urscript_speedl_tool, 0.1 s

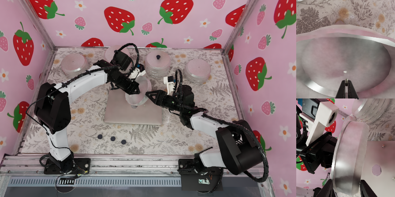R 21 728 438, -85 24 47, 40 88 27, 42. L -40 759 476, 55 83 5, 62 -37 -70, 6. Camera 891, 1 87 50, 100 -2 0

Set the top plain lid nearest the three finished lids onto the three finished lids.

speedl(in_tool([0.000, 0.000, 0.000, 0.00, 0.00, 0.00]), a=5) # right
rq_move(181) # right
speedl(in_tool([-0.008, -0.002, 0.009, 0.00, -0.06, -0.02]), a=5) # left
rq_move(243) # left
